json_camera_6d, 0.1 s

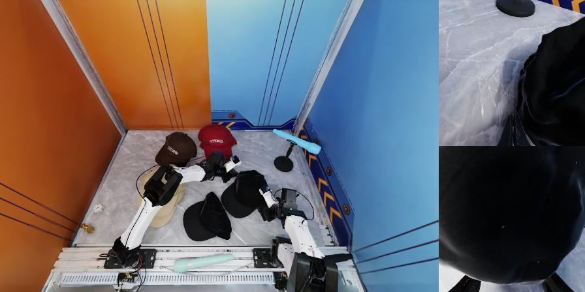R 222 294 882, -27 14 95, 88 -35 31, 62. L 96 158 1018, 82 22 53, 29 64 -71, 3. Camera 891, 0 -65 -76
{"right": {"position": [0.222, 0.294, 0.882], "rotation": [-0.377, -0.926, 0.028, 0.885, -0.351, 0.307], "gripper": 0.062}, "left": {"position": [0.096, 0.158, 1.018], "rotation": [0.495, -0.738, -0.459, 0.291, 0.638, -0.713], "gripper": 0.003}}

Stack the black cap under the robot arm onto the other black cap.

{"right": {"position": [0.220, 0.271, 0.883], "rotation": [-0.377, -0.926, -0.038, 0.885, -0.372, 0.282], "gripper": 0.061}, "left": {"position": [0.106, 0.181, 1.001], "rotation": [0.518, -0.740, -0.429, 0.238, 0.607, -0.759], "gripper": 0.003}}
